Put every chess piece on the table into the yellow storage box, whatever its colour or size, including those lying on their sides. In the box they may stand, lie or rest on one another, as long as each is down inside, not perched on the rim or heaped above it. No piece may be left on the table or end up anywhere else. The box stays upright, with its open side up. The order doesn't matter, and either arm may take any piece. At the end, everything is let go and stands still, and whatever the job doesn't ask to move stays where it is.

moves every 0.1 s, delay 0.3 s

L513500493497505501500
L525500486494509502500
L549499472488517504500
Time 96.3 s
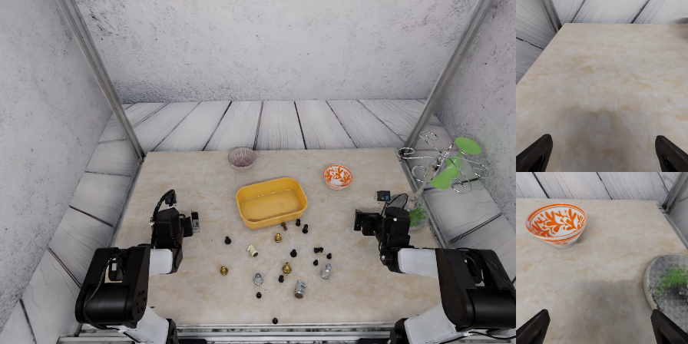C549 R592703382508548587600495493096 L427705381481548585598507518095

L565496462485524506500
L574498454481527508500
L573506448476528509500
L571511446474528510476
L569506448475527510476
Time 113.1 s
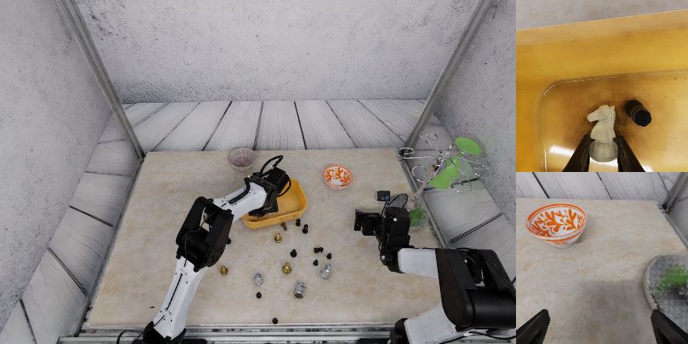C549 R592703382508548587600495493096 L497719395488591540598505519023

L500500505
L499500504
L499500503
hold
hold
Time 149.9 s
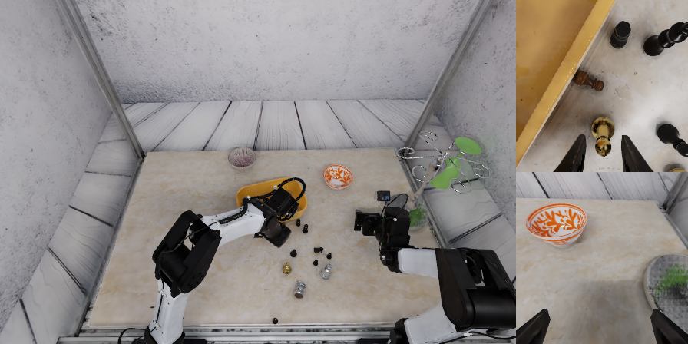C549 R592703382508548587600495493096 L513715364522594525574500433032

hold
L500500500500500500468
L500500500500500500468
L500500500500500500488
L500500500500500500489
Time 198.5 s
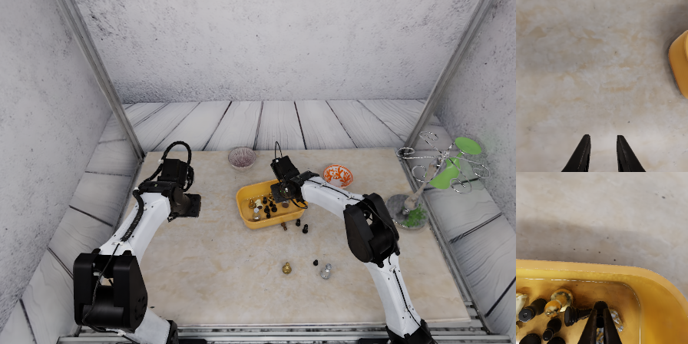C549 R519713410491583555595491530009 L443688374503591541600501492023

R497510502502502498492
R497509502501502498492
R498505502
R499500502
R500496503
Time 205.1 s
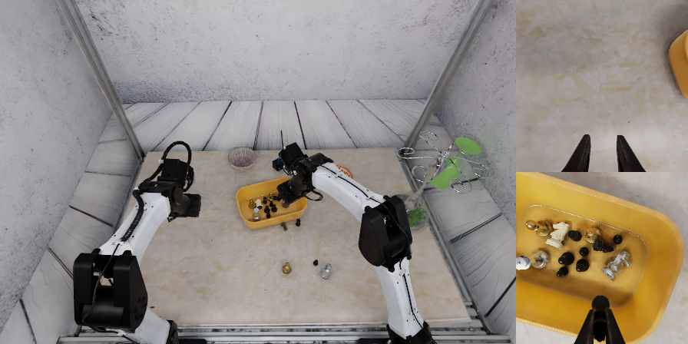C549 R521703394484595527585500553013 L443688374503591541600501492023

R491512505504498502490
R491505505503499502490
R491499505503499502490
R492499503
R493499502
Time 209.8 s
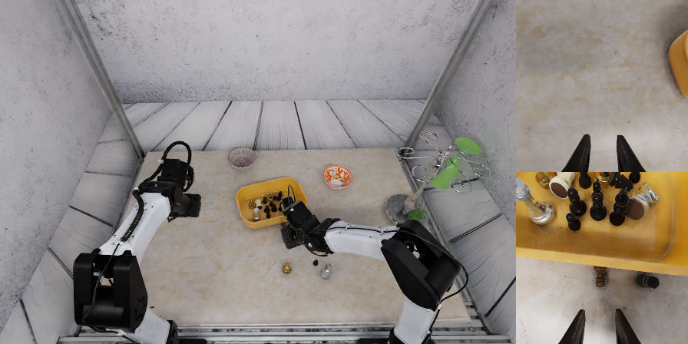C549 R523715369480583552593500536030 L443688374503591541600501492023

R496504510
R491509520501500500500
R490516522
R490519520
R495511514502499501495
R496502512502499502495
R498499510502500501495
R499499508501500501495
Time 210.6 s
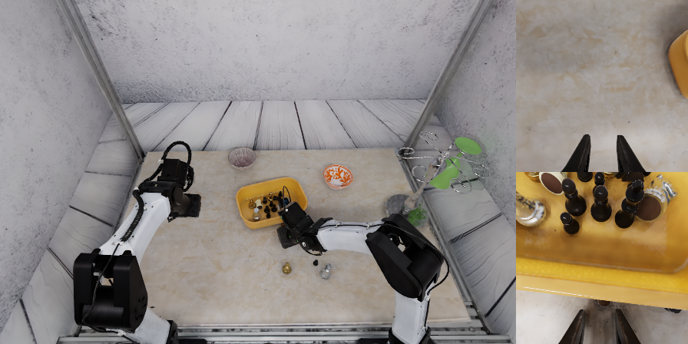C549 R520721372480583552593500536030 L443688374503591541600501492023

R499500507500500500495
R500501507500500500495
R500500506500500500495
R500499503500499500495
R499499501500499500495
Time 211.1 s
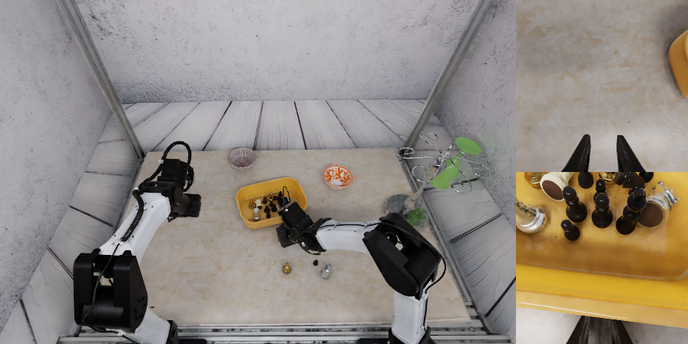C549 R520721373479582553593500536022 L443688374503591541600501492023

R498499500500499500495
R499500500500499501495
R499500499499500500495
R499501499499500500495
R500501499499500500495
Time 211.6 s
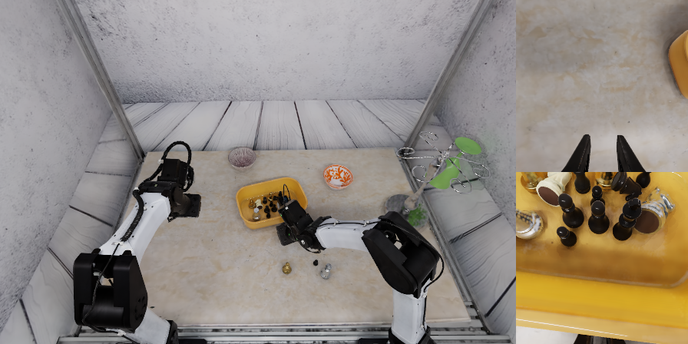C549 R520721375480582554593500536013 L443688374503591541600501492023

R500502498499500500495
R501502498499500500495
R501502498499500500508
R501502498
R501502498
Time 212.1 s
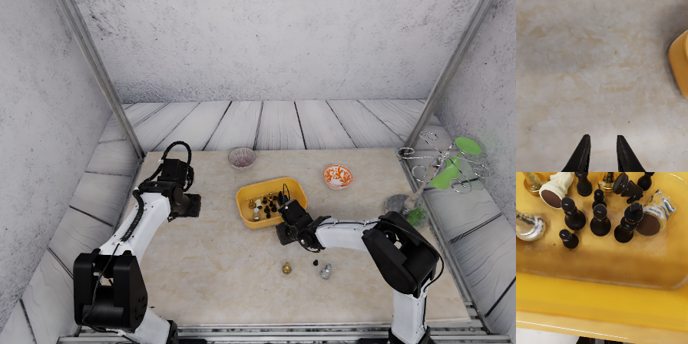C549 R519721375479582554593500536010 L443688374503591541600501492023

R501501499
R501501499
hold
hold
hold
R503491491
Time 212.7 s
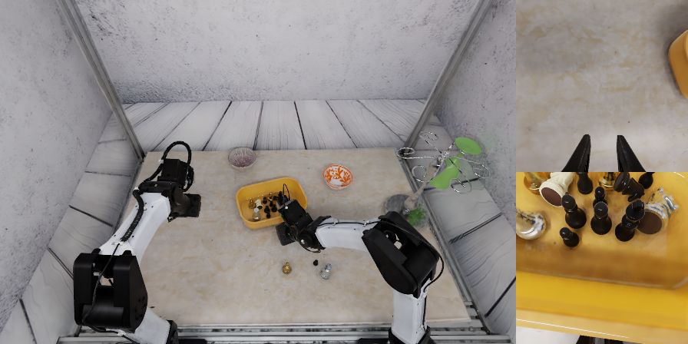C549 R519721375479582553593500536010 L443688374503591541600501492023

R506481482
R508458479
R508435482
R502427496502501500500
R499431506502502499500
R501458528499505496500
R508483542497507493500
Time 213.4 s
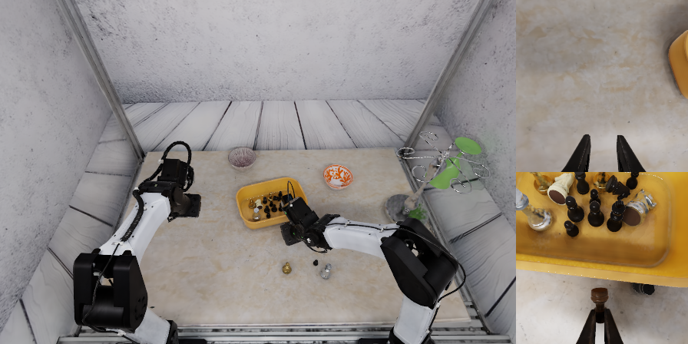C549 R523710371480583552593501535010 L443688374503591541600501492023

R512503555495509491500
R517516560494511489500
R515514555496509490500
R510507551498508491500
R509509542498506492500
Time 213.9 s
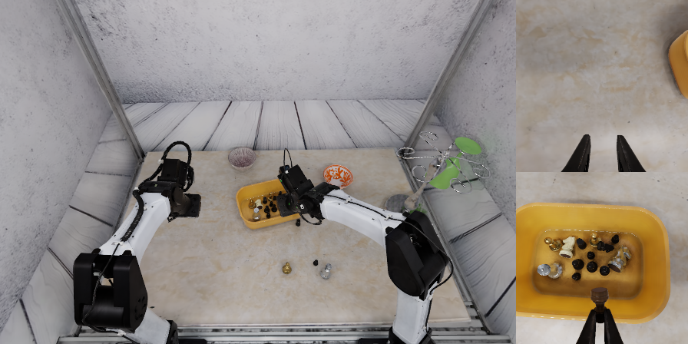C549 R520696385482582554595501530010 L443688374503591541600501492023

R508515538499506492500
R510529521498504493500
R509539508498502494500
R507536501499501495500
R504530502502501497500
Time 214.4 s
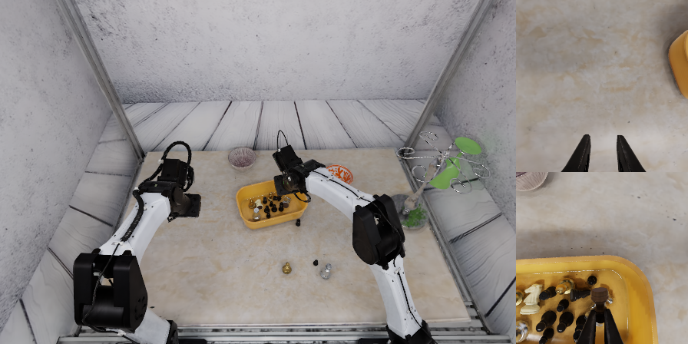C549 R522703408495586551598495519010 L443688374503591541600501492023

R502517505503501498500
R501507506504500498500
R501501507504500499500
R502499506504501498500
R502500504503501498500
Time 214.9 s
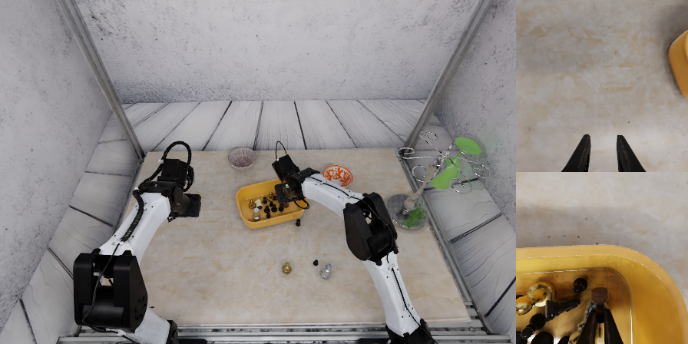C549 R524716408498588548598492518010 L443688374503591541600501492023

R503501502502501498500
R503502501
R502502500
hold
hold
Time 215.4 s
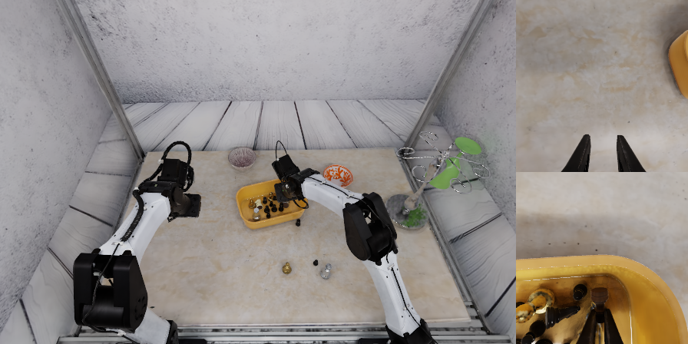C549 R524715409498587550598492517010 L443688374503591541600501492023

hold
hold
hold
R499499500500499500514
R499498500500499500511
R499485500500499500506
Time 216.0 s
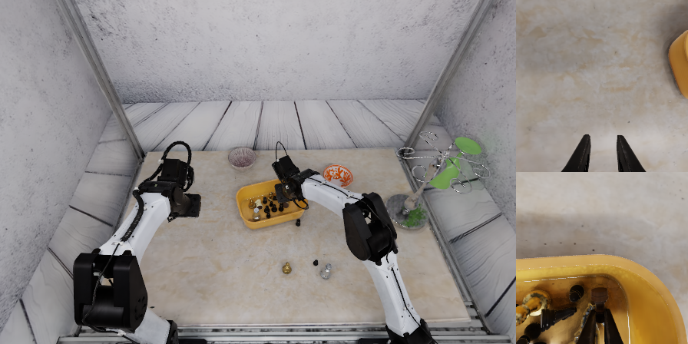C549 R524716409500586551598491517010 L443688374503591541600501492023

R499471500
R500450497
R500432496500499501500
R507437473495496499500
R514446450490492498500
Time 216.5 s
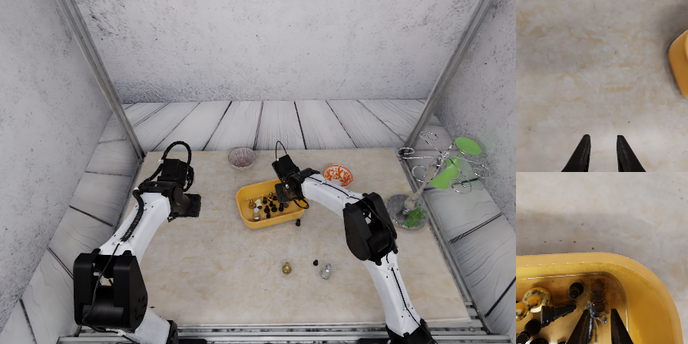C549 R525714409500587550598490518022 L443688374503591541600501492023

R522460424483488497500
R523473410479484497500
R521492404477482497505
R519507402477481497505
R517517403477481498506
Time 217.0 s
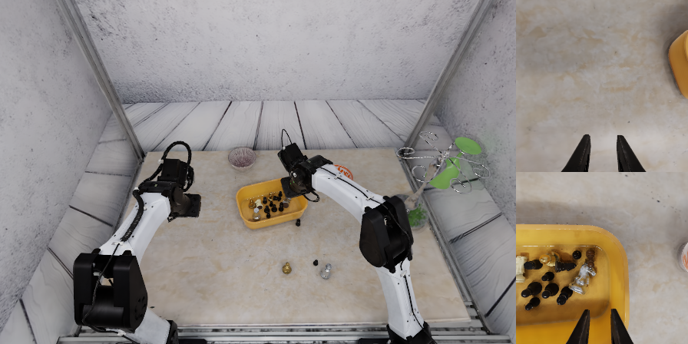C549 R530697397501591542596488524022 L443688374503591541600501492023

R516521406477482498500
R513520416480483500500
R512519423482485500500
R505520447487489502500
R499521468492493503500
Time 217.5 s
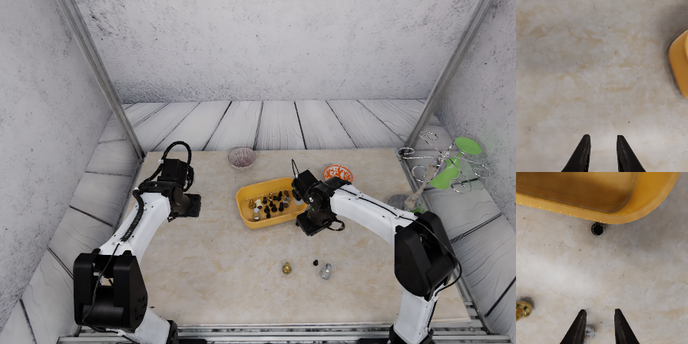C549 R541704361503599514588491546029 L443688374503591541600501492023

R494512486496496505500
R492503494499498505500
R492497496499498504500
R494496494498498503500
R495496492497499503500
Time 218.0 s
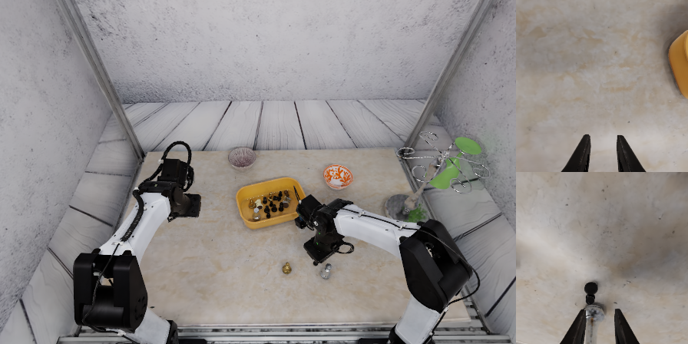C549 R545714345504600502583495556029 L443688374503591541600501492023

R496496492497499503500
R497496492497499502500
R498496494
R500496495
R500496498
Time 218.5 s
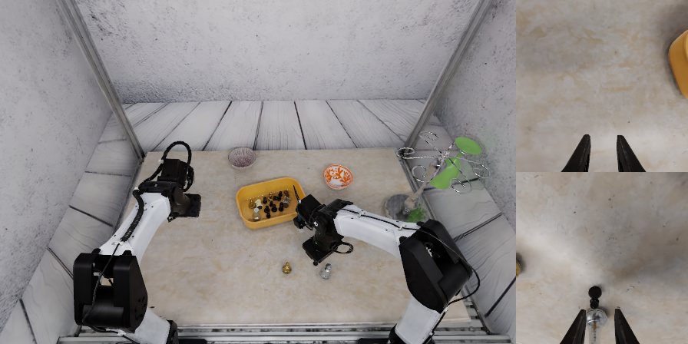C549 R543714345502600503582497557029 L443688374503591541600501492023

R500497500
R500498501
R500499502
R500499502
R500499502
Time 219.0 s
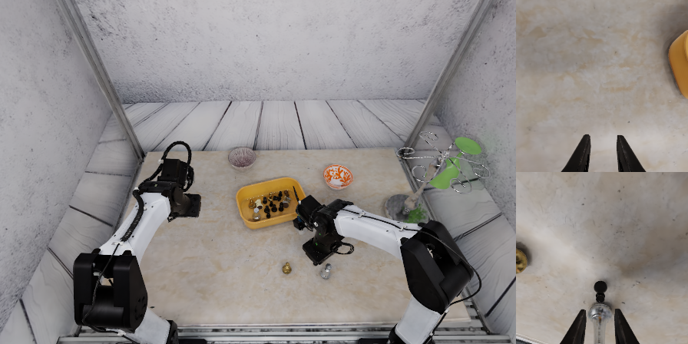C549 R543713343501600500582499557029 L443688374503591541600501492023

R500499502
R500499502
R500499502
R500499502
R500499502
R500499502
R499506501
R499514501501501500500
R499519500
R501524498
R501521497
R501517497
R501514497
R502514496498501498500
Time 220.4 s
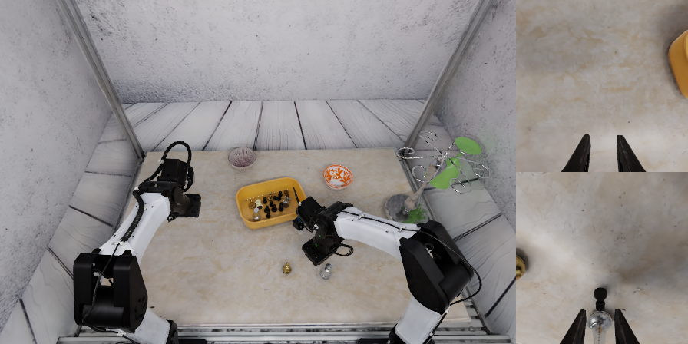C549 R542715344499600502582499558029 L443688374503591541600501492023

R503514495497501497500
R503514494497501497500
R504512494497501497500
R502507496
R501502499
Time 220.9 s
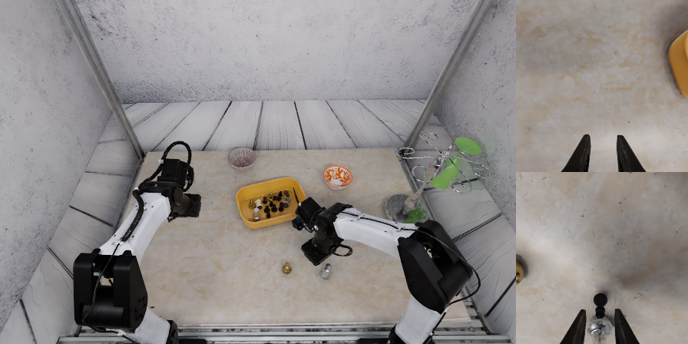C549 R542717345499600503582499558029 L443688374503591541600501492023

hold
hold
hold
R501500500500500500471
R501501500500500500471
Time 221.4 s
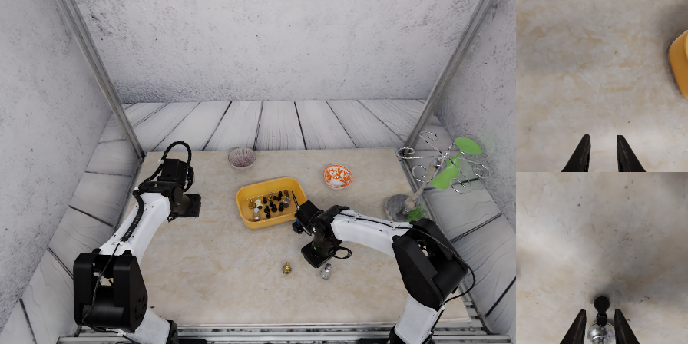C549 R542719343500600501582499557029 L443688374503591541600501492023

R500501500500500500489
R500500500500500500492
R500500500500500500492
R500500500500500500492
R500487500
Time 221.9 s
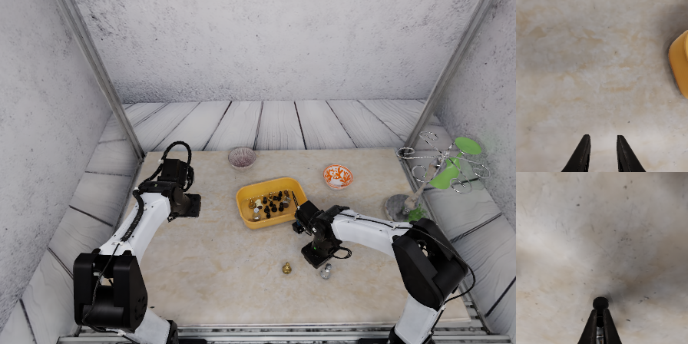C549 R543719343501600501582499557008 L443688374503591541600501492023

R500473501
R495460512502500501492
R489449525504500503492
R481448546508500506492
R477455559508500506492
R477467564507500505492
R479474564506501505492
R479479561506500505492
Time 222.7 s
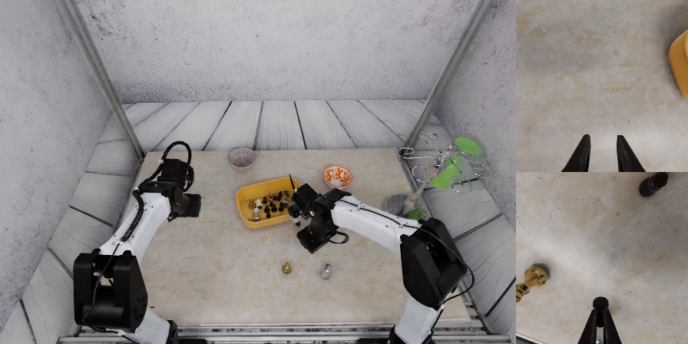C549 R536705353496600507582499557008 L443688374503591541600501492023

R478480561507500506492
R477490562508500506492
R477499562507500506492
R478514560507499506492
R479525559507499507492
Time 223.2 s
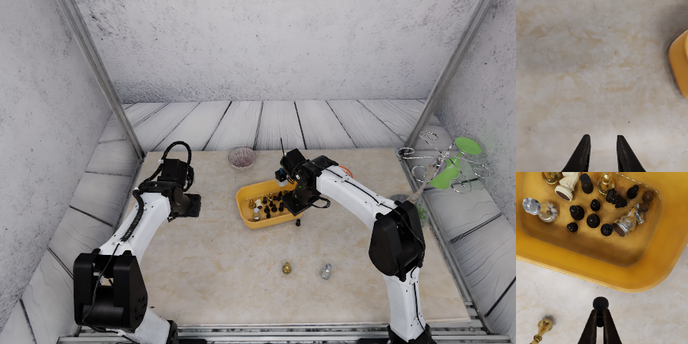C549 R525696381489598519583498555008 L443688374503591541600501492023

R487533541505499505492
R490534528504499505492
R494526516504499505492
R494520513504499505492
R495510512504499505492
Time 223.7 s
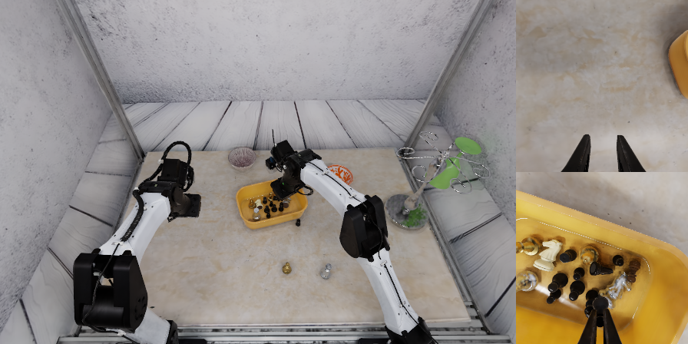C549 R518708401486596525584498554008 L443688374503591541600501492023

R495499513504499505492
R496496511504499505492
R497497508502499504492
R498497507502499504492
R499496506501499504492
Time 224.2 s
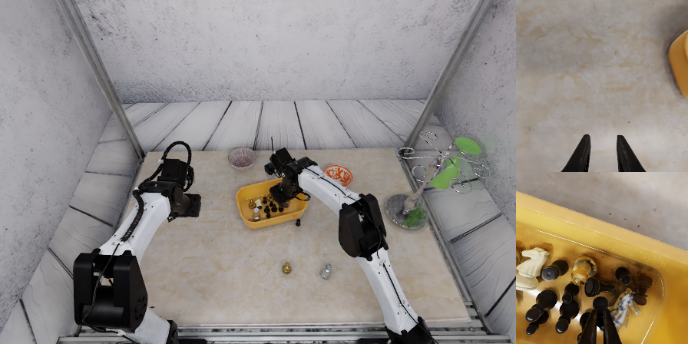C549 R517715402485595527584497554008 L443688374503591541600501492023

R499496506501499503492
R500497504
R499497502
R498498502
R498498502
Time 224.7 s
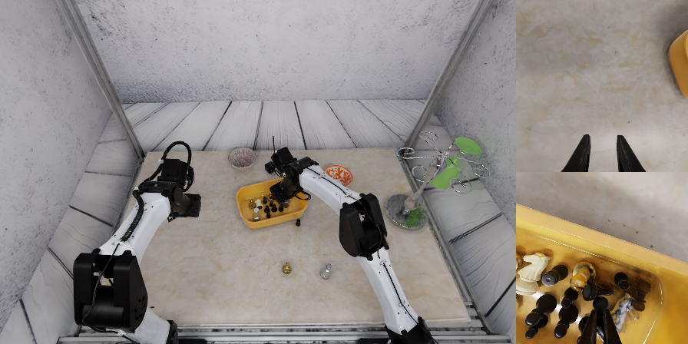C549 R517715404483595528584499555008 L443688374503591541600501492023

R499498501
R499498501
hold
hold
hold
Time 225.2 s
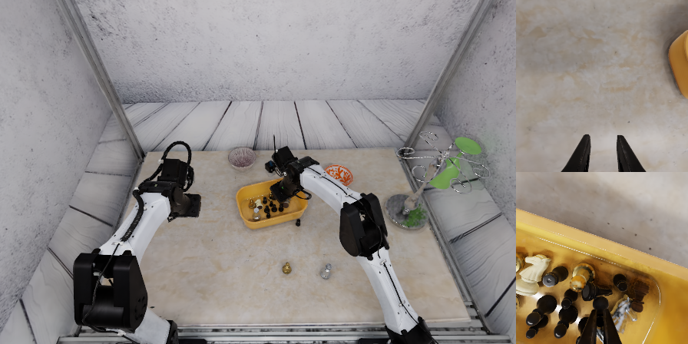C549 R516714404482594528583500555009 L443688374503591541600501492023

hold
hold
R500501499500500500514
R500500499500500500511
R500487499500500500508
R500473499
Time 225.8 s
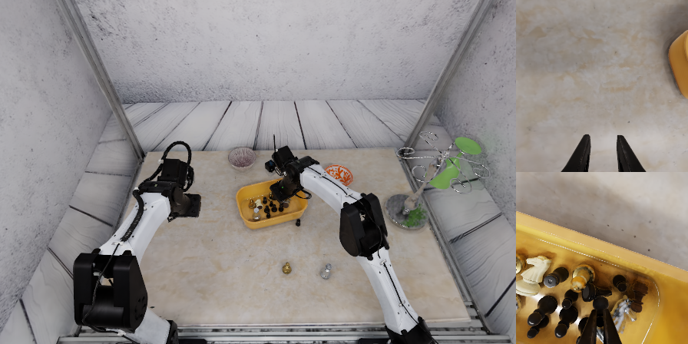C549 R516714404481594528583500555009 L443688374503591541600501492023

R503458495501501501500
R506451489502502501500
R512463479502504501500
R515464475505506502500
R516466475508507504500
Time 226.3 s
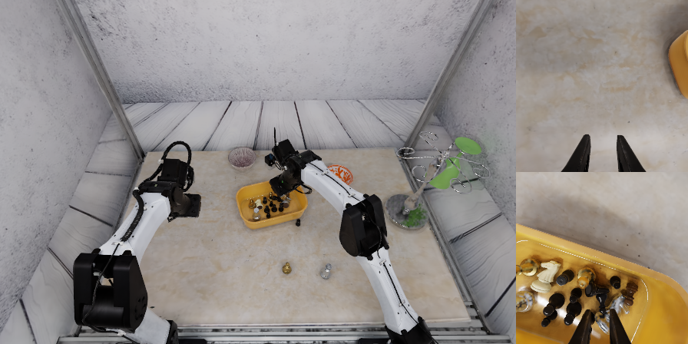C549 R516707406480593531583500555019 L443688374503591541600501492023

R513467483513508506500
R512471484516509507506
R512474483517510508506
R513473480519511509508
R512470480520511510505
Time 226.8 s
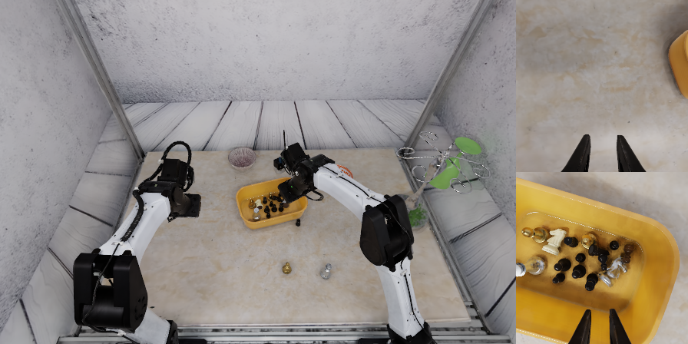C549 R523701394481593532586500551020 L443688374503591541600501492023

R514473479522512510506
R515477479522513511500
R512499484520512509500
R509518491517510508500
R502525501513508507500
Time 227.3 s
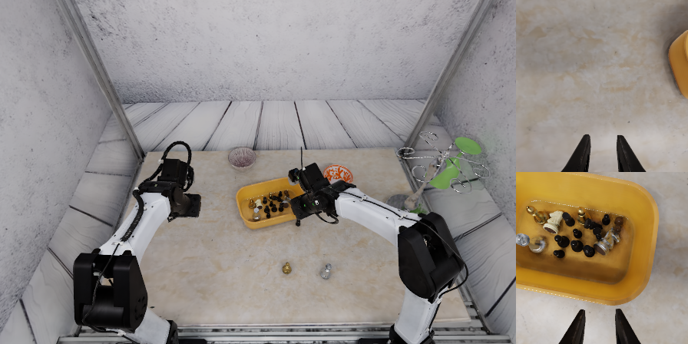C549 R530698381479586547591499541031 L443688374503591541600501492023

R499524507511506506500
R495506513511504505500
R495498511509503504500
R497493507507503503500
R499493504505502502500
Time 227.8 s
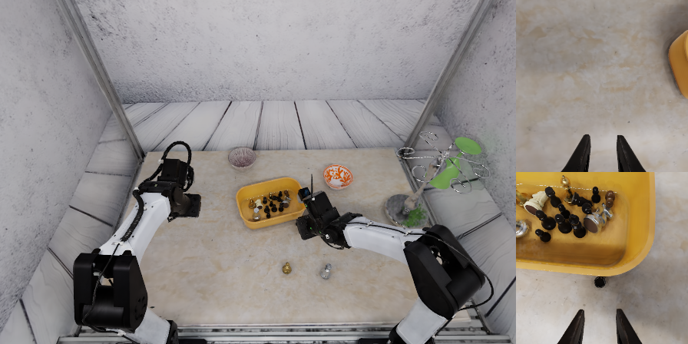C549 R534709375479579557594500534032 L443688374503591541600501492023

R500496501504502501500
R501497500503502500500
R501498499
R501497500
R501496500
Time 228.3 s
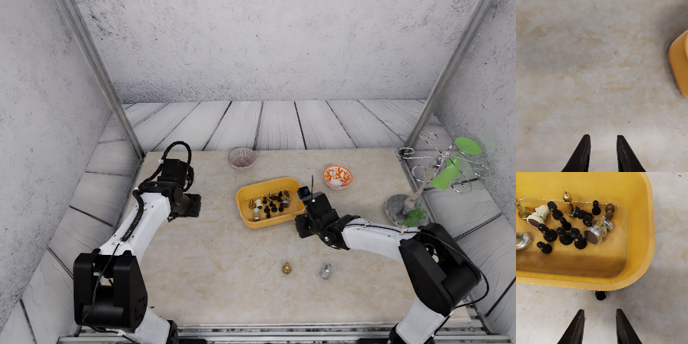C549 R533708377478576562594501533032 L443688374503591541600501492023

R501496501
R500496500
R500496500
R500497500
hold
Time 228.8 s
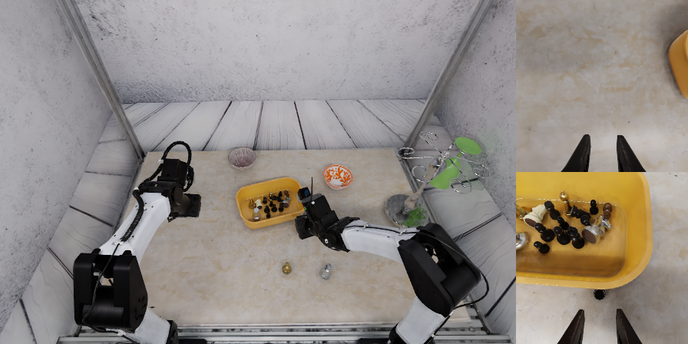C549 R533709377479575563595500532032 L443688374503591541600501492023

hold
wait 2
R497515504
R495528508
R494536511
R495539511
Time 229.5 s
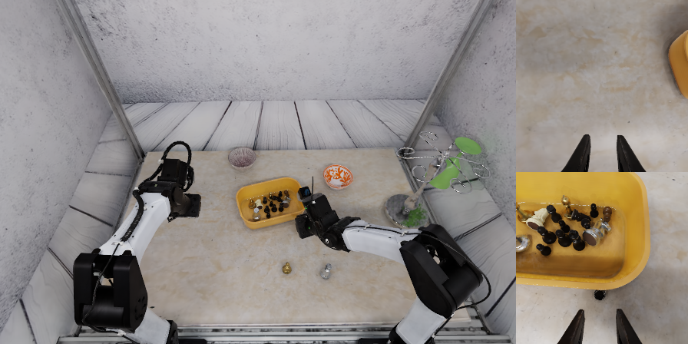C549 R533708377479574564595500532032 L443688374503591541600501492023

R497525508500500500495
R498511507501500501495
R499504505501500501495
R500505504500500500495
R501507502499500500495
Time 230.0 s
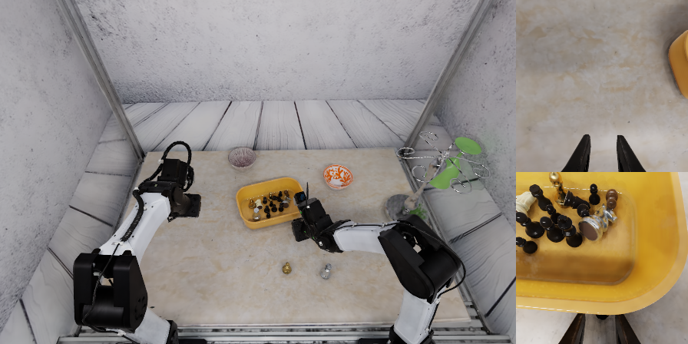C549 R532717379479575563595500532029 L443688374503591541600501492023

R501507502499500500495
R501507501499500500495
R500507500499499499495
R500504500499499500495
R500501500499499500495
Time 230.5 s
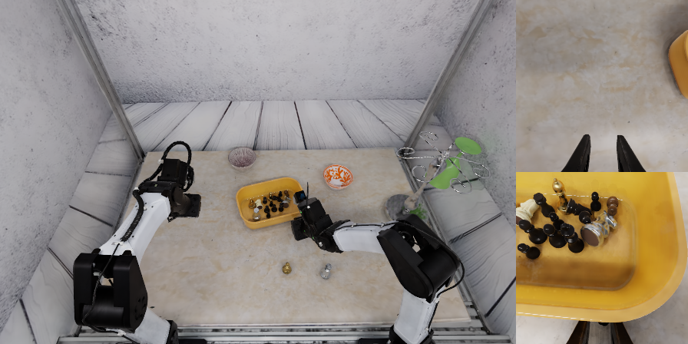C549 R531717380478573564595500532021 L443688374503591541600501492023

R500500500500499500495
R500500500500500500495
R500500501500500500495
R500499501500500500495
R500500500500500500495
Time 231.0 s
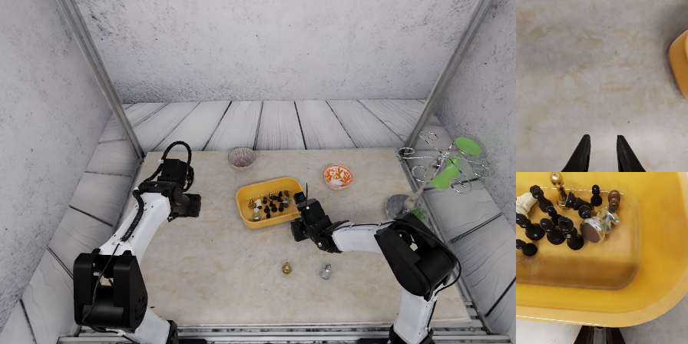C549 R531719380478574563595500532013 L443688374503591541600501492023

R500500500500500500508
hold
hold
hold
hold
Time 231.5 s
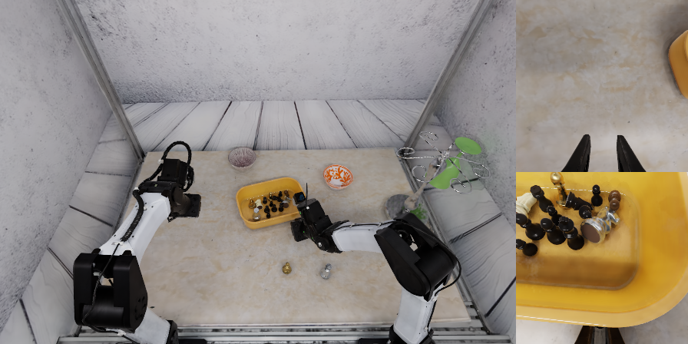C549 R531719380478574563595500533012 L443688374503591541600501492023

R503487493
R505474486
R504447486
R502423489500499500500
R492427501498498499500
R484441509496496498500
R471481516491491495500
R462514520486488491500
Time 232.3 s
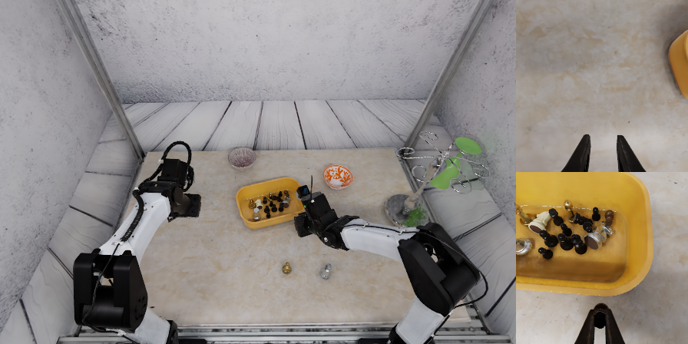C549 R532707378478574564595500532012 L443688374503591541600501492023

R455534523484485490500
R454534521485485491500
R455526519488485493500
R456520520491486495500
R467527511493488496500
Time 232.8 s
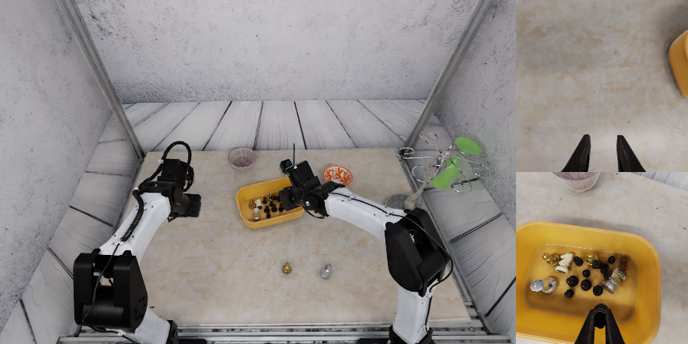C549 R519696394475578557591500541012 L443688374503591541600501492023

R477537501493490496500
R489539491493493496500
R491532492496495498500
R491516494498497500500
R491506495
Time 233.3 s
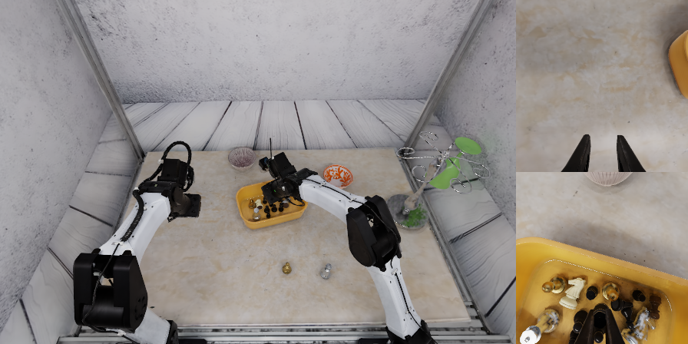C549 R506708404472584547585499552012 L443688374503591541600501492023

R492504495
R493505494
R494505494
R494505493
R495505494
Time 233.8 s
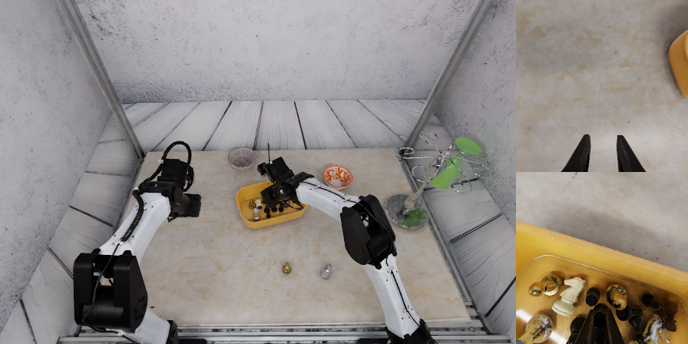C549 R506713403472585545585500553012 L443688374503591541600501492023

R496505495
R498504497
R501503498
hold
hold
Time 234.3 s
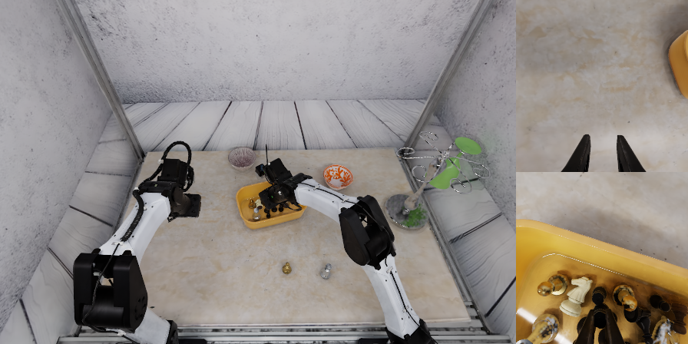C549 R504713402471585544584500555012 L443688374503591541600501492023

R500498501
R500497501
R500497501
R500497501
R500497501
R500497501
R500497501
R500497501501500500514
R500496501501500500509
R500485501
